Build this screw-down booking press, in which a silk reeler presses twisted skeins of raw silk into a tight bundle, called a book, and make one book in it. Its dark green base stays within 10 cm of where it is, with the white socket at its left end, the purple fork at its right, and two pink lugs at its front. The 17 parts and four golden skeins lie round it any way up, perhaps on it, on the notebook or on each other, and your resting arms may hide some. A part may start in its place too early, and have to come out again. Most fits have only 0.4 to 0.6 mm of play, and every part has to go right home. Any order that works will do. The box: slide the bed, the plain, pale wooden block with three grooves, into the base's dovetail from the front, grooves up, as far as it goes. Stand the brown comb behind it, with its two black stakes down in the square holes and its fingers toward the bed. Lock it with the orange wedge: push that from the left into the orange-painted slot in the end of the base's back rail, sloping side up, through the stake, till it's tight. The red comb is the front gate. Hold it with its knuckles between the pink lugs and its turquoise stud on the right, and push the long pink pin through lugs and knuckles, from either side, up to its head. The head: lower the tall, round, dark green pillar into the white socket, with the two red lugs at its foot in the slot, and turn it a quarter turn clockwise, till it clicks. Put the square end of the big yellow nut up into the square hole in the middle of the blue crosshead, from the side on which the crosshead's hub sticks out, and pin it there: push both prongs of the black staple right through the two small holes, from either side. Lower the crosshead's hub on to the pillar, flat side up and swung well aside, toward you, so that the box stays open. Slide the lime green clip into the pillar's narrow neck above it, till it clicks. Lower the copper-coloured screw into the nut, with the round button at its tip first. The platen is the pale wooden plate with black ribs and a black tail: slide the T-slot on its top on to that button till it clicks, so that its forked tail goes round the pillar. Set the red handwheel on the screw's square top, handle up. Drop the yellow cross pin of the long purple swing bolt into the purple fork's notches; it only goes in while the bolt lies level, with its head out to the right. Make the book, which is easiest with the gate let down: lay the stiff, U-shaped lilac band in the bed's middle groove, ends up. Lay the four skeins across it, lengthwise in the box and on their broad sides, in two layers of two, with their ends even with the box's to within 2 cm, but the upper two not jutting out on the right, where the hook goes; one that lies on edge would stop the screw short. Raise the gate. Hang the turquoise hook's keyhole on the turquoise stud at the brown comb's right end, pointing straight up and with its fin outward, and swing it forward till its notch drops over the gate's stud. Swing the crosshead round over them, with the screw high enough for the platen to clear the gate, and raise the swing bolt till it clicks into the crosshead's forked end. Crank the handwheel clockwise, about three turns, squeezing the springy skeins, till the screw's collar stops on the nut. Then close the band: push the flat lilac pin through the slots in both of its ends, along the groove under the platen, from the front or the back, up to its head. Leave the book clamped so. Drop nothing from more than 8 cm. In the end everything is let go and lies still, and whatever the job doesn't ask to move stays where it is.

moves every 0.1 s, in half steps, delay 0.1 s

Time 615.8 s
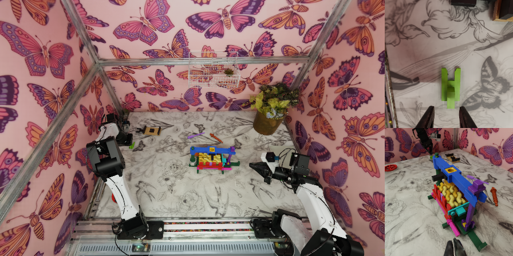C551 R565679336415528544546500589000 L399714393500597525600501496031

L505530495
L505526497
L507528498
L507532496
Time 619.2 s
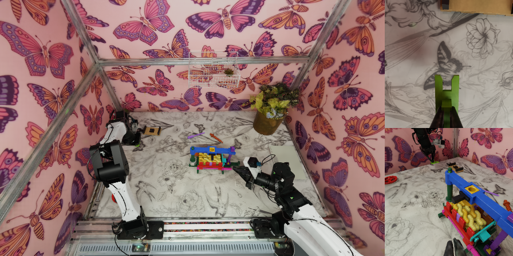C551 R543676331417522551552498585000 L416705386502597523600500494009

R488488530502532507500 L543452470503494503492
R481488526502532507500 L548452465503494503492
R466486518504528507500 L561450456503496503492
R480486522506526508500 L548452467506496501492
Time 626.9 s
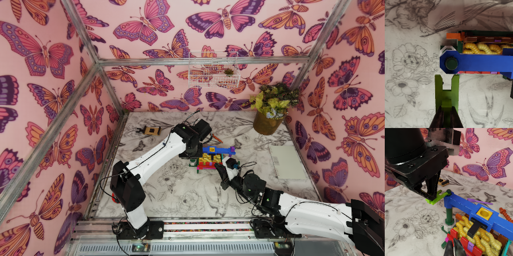C551 R524672333434515573574500567000 L495678351501597525600500497010

L506518501493504502500
L504516501493504502500
L504510501
hold
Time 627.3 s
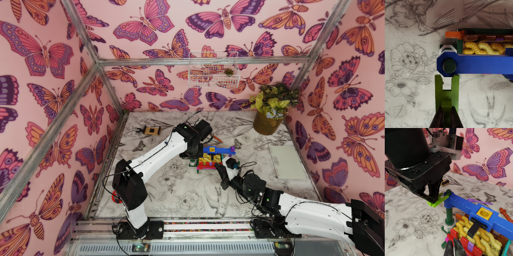C551 R524672333434515573574500567000 L496680352500597523600501496010

hold
hold
L500502506
L501502511
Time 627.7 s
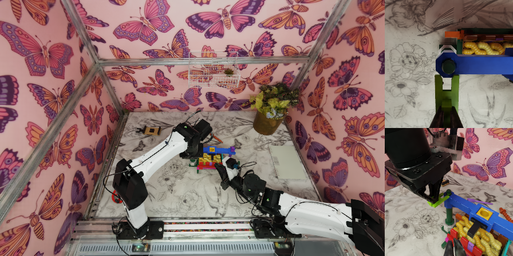C551 R524672333434515573574500567000 L496680352500597522600501495010

L500502516
L501502519
L502504523504498501500
L502504525
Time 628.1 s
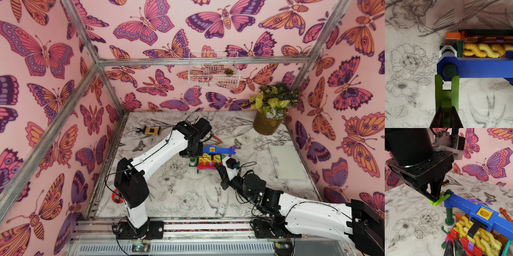C551 R524672333434515573574500567000 L496680353500598521600501495010

L499502520
L498502522
L498502522
L498502522
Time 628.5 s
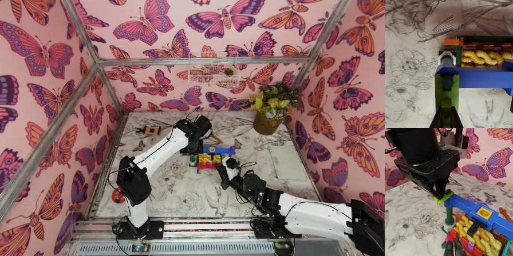C551 R524672333434515573574500567000 L496680356501598522600500496010

L498502522
L499502520
L499504520
L499504520506498500500
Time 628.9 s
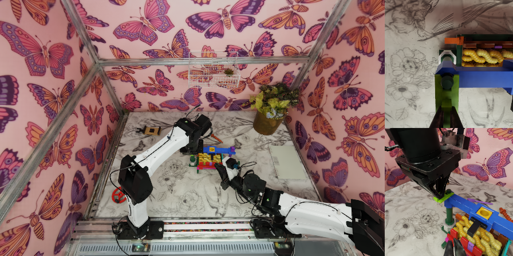C551 R524672333434515573574500567000 L496680356500598520600501495010

L499504520506498500500
L499504520506498500500
L499504520506498500500
L500502516506498500500
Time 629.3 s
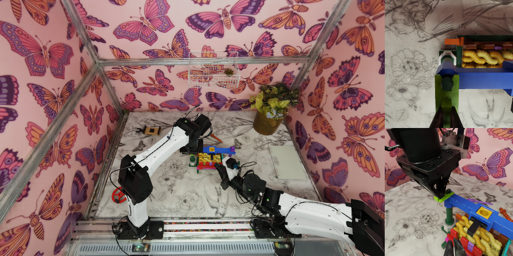C551 R524672333434515573574500567000 L496680357501598521600500495010

L499502506
L500502506
L500502506
R500500500500500500535 L499502506502498500514
R500500500500500500535 L500502506502498500513
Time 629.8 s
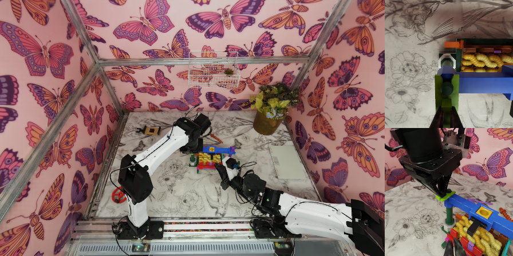C551 R524672333434515573574500567006 L496680358501598522600500495012

R500500500500500500523 L498502500500498502508
L494500482493500502500
L494500476491502502500
L493500478493502502500
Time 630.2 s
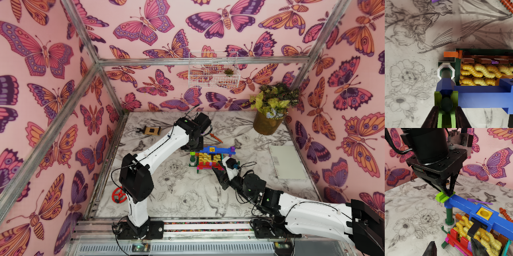C551 R524672333434515573574500567034 L497680362501597526600500496022

R505486514497500495500 L494482474493502502500
R508472525492498492500 L495466472494502500500
R514452543487496486500 L495450470494502499500
R516442550482494481500 L501440473
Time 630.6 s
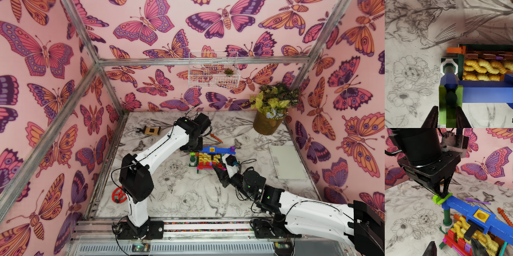C551 R524669336435518574575500566034 L496680360499597524600502496022

R511462536481490479500 L504446478
R510494540474486471500 L499454473504508491500
R512526549466484462500 L495458470509514488500
R513536545468484465500 L495462470512516486500
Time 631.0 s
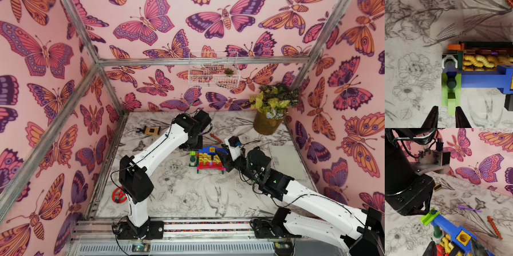C551 R527657347437526573575500566034 L495674358499597524600502495022

R515538545467484467500 L498468477519522482500
R514544543467482469500 L502480484526526478500
R510542540470484472500 L503490486526526480500
R515546545470484472500 L507486496529528476500
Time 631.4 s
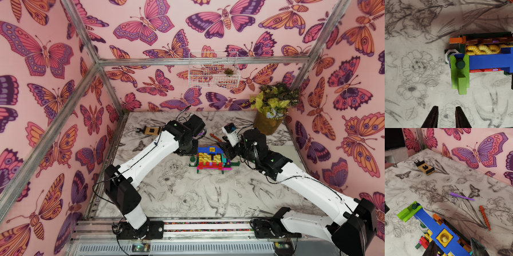C551 R531660358440546566574499567034 L491673352505596529599499487022

R515548545471484470500 L512482503534530474500
R514544543472484472500 L514484503531528475500
R519548548470486472500 L512482503533528475500
R522552545468486471500 L513478507534530474500
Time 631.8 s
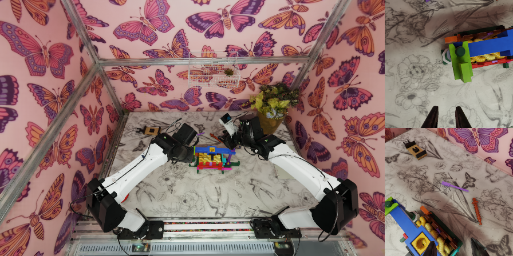C551 R534664369445561557571498570034 L489675349516591537597494475022

R520548542472486474500 L511480505533528475500
R521556540470488474500 L511476505533530475500
R522564537468488473500 L515474506536530474500
R521566540470488474500 L514476503533530475500
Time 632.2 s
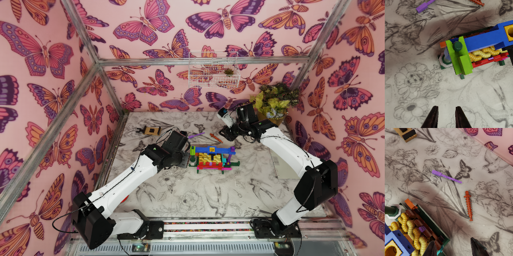C551 R537669380452574548569498572034 L487677347527585545593490464022

R524578537469488476500 L512474501533530475500
R524586529469490476500 L514472502536532474500
R522588526471490478500 L512472501536532474500
R521590524472492478500 L515472500538534475500
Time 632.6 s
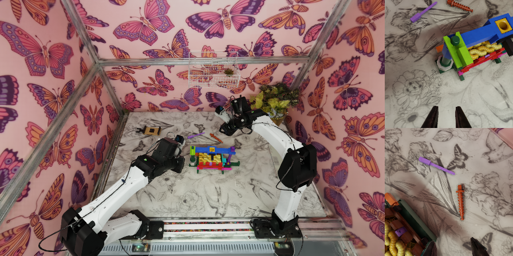C551 R539679390459584537566499575034 L484678346538578550588488453022

R523592524476492479500 L517470498538534475500
R523594522476494479500 L516470496538536475500
R520594520480494482500 L514468495539536475500
R513588516483496485500 L514466495541538476500
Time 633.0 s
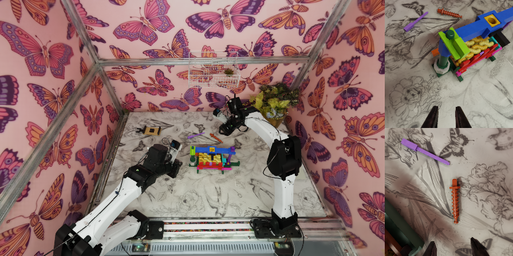C551 R541691397466590528565501576034 L482680344549569554581487443022

R510578509485496488500 L516464494539536475500
R504564507488496491500 L517464492541538476500
R501552504491498494500 L517462490539536477500
R500546500493498494500 L516462487538536479500
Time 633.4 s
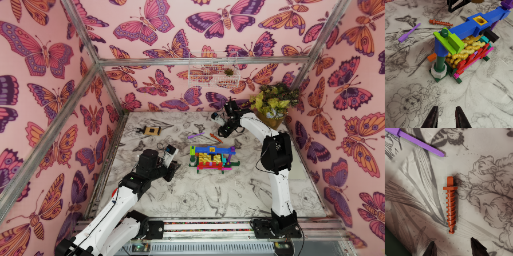C551 R541702400469592523564502577034 L480682343560558555573488433022

R498538500495498497500 L519460490536532482500
R499532498495498497500 L515462489536532482500
R501528494495498497500 L514464487536532482500
R502524490495498497500 L510466486536532480500
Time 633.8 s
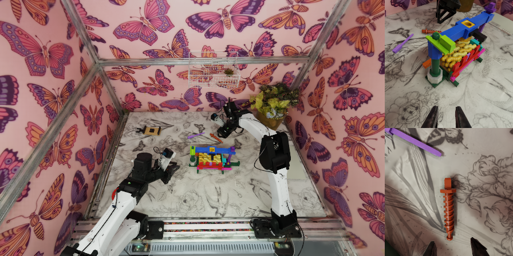C551 R541705401470593523564502577034 L480682342569549554566490425022

R502522490495498497500 L512464485533528484500
R505524489493498496500 L512464485533530484500
R505524487493498496500 L510464484535530484500
R505524487493498496500 L509466488531526485500
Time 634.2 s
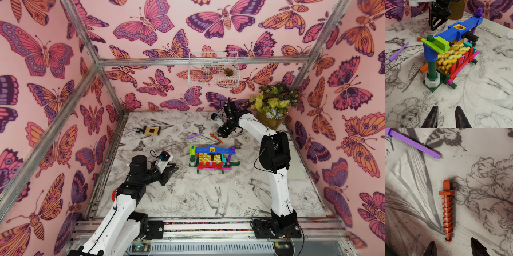C551 R541705402470592524564501577034 L478682340576539552558493419022

R503522486493498496500 L513468489525522490500
R503518488493500496500 L517466490520518493500
R504510491 L514468493518514494500
R503502495 L512472495516512494500
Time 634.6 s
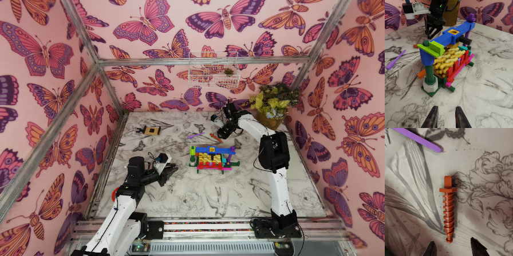C551 R542707401471593522563502577034 L479681339579535550555495416022

R501498496 L510474494516510496500
L509478496511508497500
L505486495509506498500
R500496502 L503492497
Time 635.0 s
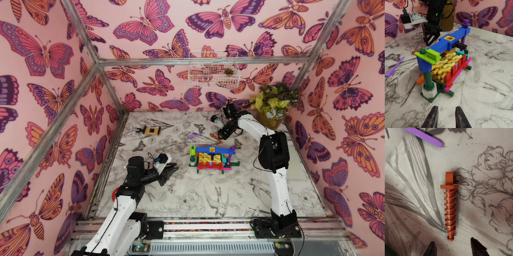C551 R542708400472594520563502577034 L480678339582530548551499414022

R500496502 L500496500
R500496502
R500496502
R500496502
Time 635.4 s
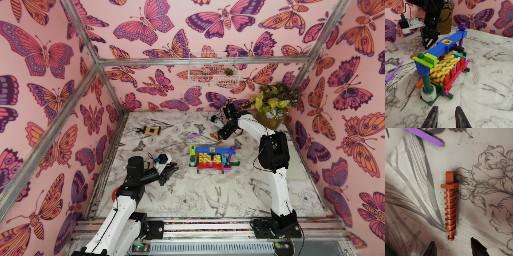C551 R542708400472594520563502577034 L480677339583529548550501413022

R500496502
R500496502
R500496502
R500496502
R500496502
R500496502
R500496502
R500496502
R500496502
R500496502
hold
R500496502
R493508504
R488520507500504500500
R485530511
R482540512
R483538508
R483536508
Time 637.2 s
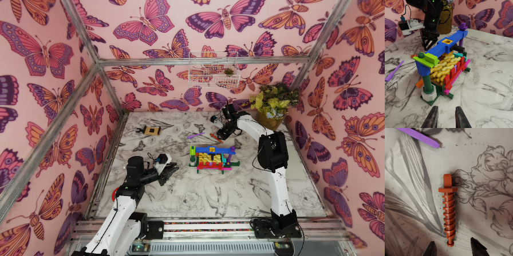C551 R541710401472594520565502576034 L480677339583529548550500413022

R485530509
R485532509
R488530505
R486530505
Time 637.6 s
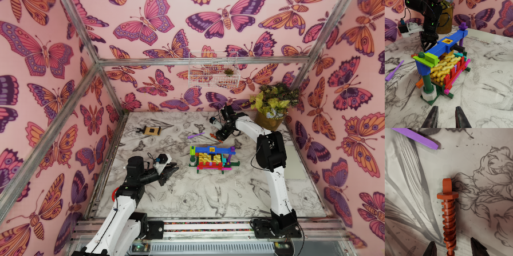C551 R540713402472594521565502576034 L480678339583529548550500413022

R487530503
R487534503
R486534505
R489530503
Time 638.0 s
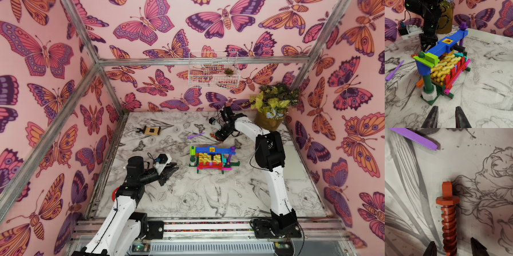C551 R540715403472594521565502576034 L480678339583529548550500413022

R489524501
R491516502
R492514500
R492514500
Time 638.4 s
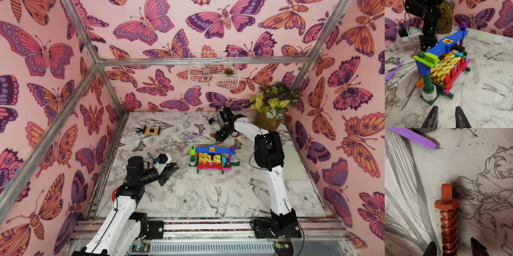C551 R539717403472594521565502576034 L480678339583529548550500413022

R492514500
R492514498
R494512499
R498506500
hold
